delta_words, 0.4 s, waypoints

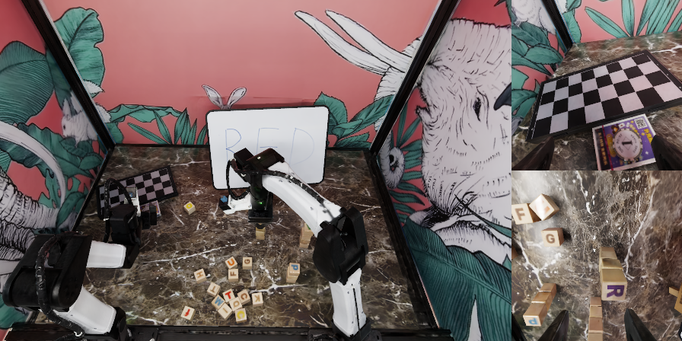R 24 730 421, 0 100 0, 2 0 100, 49. L -396 808 504, -30 40 87, 95 23 22, 93. Camera 893, 1 77 64, 100 -2 0

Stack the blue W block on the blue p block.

R left 94 down 56 near 141 tipaway 3 ccw 26 tipleft 3 open 1 L open 1
